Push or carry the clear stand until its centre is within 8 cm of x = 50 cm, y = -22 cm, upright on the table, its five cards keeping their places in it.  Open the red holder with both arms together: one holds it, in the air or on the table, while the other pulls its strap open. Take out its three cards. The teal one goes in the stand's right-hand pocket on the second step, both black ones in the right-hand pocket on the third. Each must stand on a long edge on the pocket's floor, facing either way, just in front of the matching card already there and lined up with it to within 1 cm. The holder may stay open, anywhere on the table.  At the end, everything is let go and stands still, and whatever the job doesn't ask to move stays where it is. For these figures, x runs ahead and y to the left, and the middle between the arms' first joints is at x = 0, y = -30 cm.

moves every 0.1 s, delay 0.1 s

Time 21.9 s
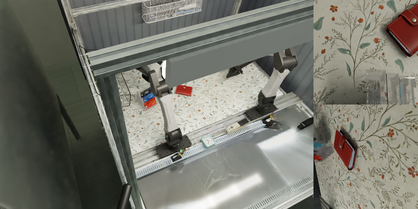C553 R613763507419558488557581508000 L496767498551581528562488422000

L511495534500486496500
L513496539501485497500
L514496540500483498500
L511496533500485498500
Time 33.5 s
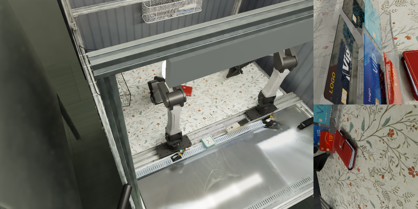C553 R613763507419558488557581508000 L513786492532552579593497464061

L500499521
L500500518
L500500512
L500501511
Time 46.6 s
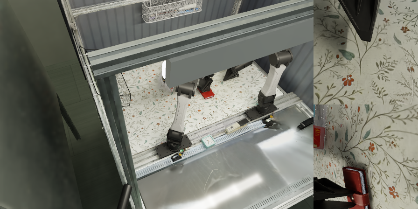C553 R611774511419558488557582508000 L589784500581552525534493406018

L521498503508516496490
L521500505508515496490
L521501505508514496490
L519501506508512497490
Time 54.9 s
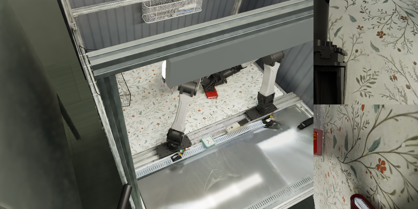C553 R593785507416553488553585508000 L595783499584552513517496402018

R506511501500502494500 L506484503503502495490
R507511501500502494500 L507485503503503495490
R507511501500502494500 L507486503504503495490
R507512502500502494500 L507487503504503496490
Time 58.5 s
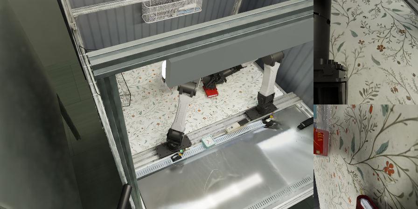C553 R592783508415551487550586507000 L597778501587547513515499401018

R510518498501502491500 L497503497497498502490
R510518498500502491500 L497503496497498502490
R510518497500502491500 L497503496496498502490
R509518497500502491500 L497504496496498502490
R509518497500502491500 L497504496496499502490
R510519497500502491500 L497504496496499502490
R510518497500502491500 L497504496497499501490
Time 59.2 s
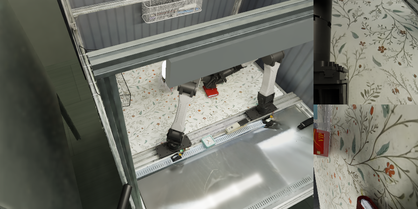C553 R592783508415551488550586508000 L597777501587547513515500401018

R510519497500502491500 L497504496497499501490
R510519497500502491500 L498505496497499501490
R510519497500502491500 L498505496497499501490
R510519497500502490500 L498505496497499501490
R510519497500502490500 L498505496497499501490
R510519497500502490500 L498505496
R510519497500502490500 L498505496
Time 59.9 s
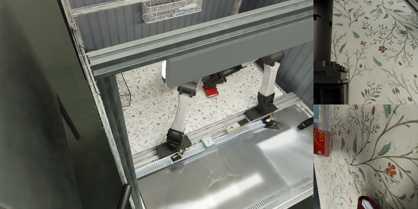C553 R592783508414550487550586508000 L597777501587548514516500401018

R510519497500502490500 L498505496
R510519497500502490500 L498505496
R510519497500502490500 L499505496
R510519497500502490500 L499505496
R510519497500502490500 L499505496
R510519497500502490500 L499505496
R505516499500502490500 L499509496
R501513500500502490500 L499513496
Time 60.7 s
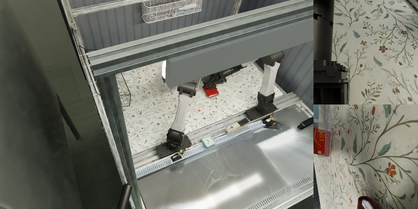C553 R592783508415550487550586508000 L596777501587548514516499401018

R501513501500502490500 L499513497498501500514
R502512503501503491500 L500511499499501500511
R503511504501503493500 L500510500500501500509
R503505503501502496500 L495520499497499504500
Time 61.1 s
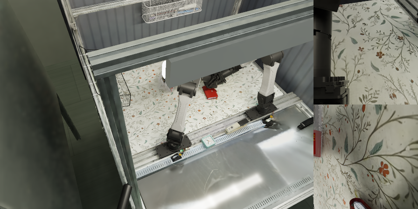C553 R592785508417555487554584507000 L598773501589544513514501401029

R503505503501502496500 L491534498493497507500
R503505503501502496500 L489543497491496508500
R503504503501502496500 L488543497490496509500
R503504503501502496500 L489542497491496508500
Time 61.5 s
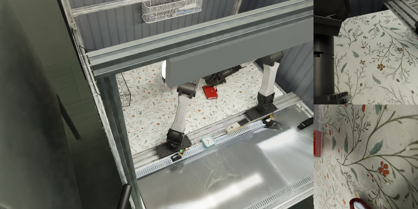C553 R592785508417555487554584507000 L599769501590541514513505401026

R503505503501502496500 L490538496491497507500
R503504503501502496500 L486518496495498505500
R503505503501502496500 L481498496498500502500
R503500503501502496500 L470486495500500503500
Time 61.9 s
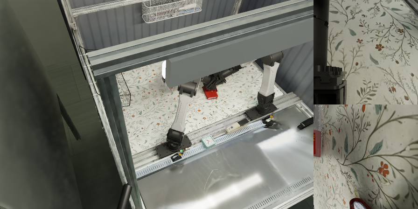C553 R592785508417555487554584507000 L597779500587548512515497401026

R503496503501502496500 L460481494501500505500
R503496503501502496500 L467477493502501503500
R506492503501502497500 L467478491503502505489
R509488502500502499500 L465483489502503506489
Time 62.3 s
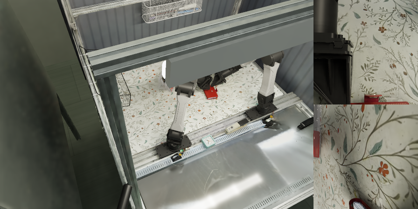C553 R592785508418556488556583507000 L585778499584553513518495402024

R511485501 L464487488501503507495
R516486499499500503500 L458487491502502509496
R521487498499500507500 L456484493503502510493
R521487497499499509500 L459481495504503509500
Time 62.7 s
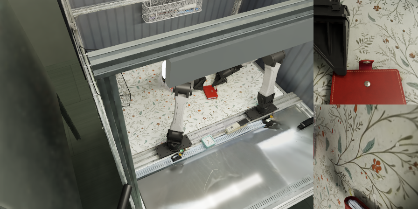C553 R595785508420559489559581507000 L574779495579561509517493402004

R517488494499498509500 L463479496505503508496
R509486493500497510500 L468481497505503507490
R503484495501497512500 L473482496505503506500
R501483497501497513500 L478483499505502505500
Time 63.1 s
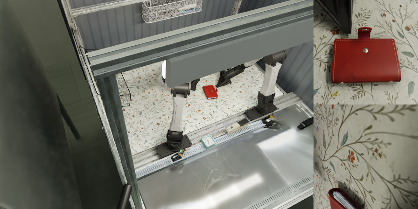C553 R601788507421560490560580504000 L562778492573568507516492402000

R499481499501497513500 L482482501506502504500
R497480501501497513500 L485481504507502503500
R496481500501497513500 L489481506507501502500
R495484500500497512500 L494481507507501501500
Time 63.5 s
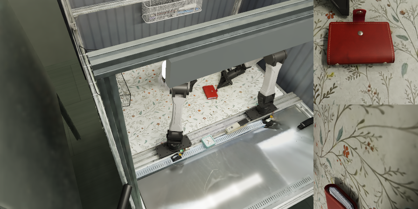C553 R603789507420560490559580505000 L556779490570571504515491401000

R495487500500498512500 L497481508507500500500
R494489500500498512500 L499481509508500499500
R494490501500498511500 L499481510508500499500
R494491501501498510500 L499481510508500499500
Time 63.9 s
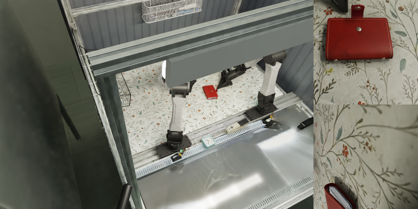C553 R603789506418557489557582505000 L555778490569572504514492401000

R495491502501499508500 L500484509507500499500
R496491502502499507500 L500489507505500499500
R496491502501499506500 L500496505
R496491502501499506500 L500501502
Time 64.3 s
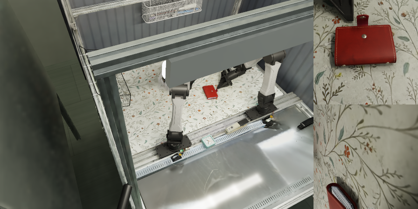C553 R603789506417555489555583505000 L555774492569572508514498401000

R496491501501499506500 L501502502
R497491501501499506500 L501502501
R497492501501499505500 L501502500
R497492500500499505500 L501502499
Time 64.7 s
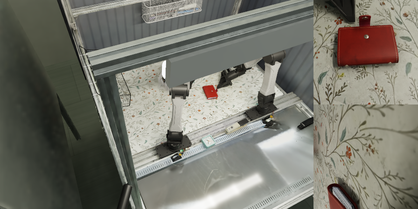C553 R602789507417554489554584506000 L555774492569571509514499401000

R498492499499499504500 L501502499
R499493499499499503500 L501502499
R499495499 L501502499
R499497499 L501502499
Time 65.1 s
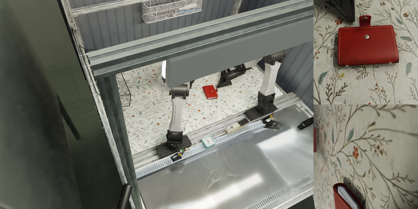C553 R602788507415551489551586507000 L555774493569571509514499401000

R500498500 L501502499
L501502499
L501502499
L501502499
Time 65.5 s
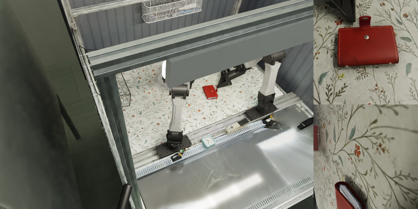C553 R602787506415551488550586506000 L555773492570571509514499401000

L501502499
R499499502 L500502499
R499499502 L500502499
R499499503 L500502499
R494499501501498500500 L500502499
R488499500501495500500
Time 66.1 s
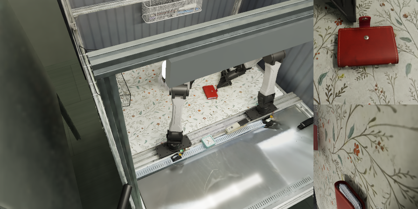C553 R602787506415551488551586506000 L555774492570571509514499401000

R485500498501495500500
R484503495500495499500
R486507493498498499500
R486507495497500498500
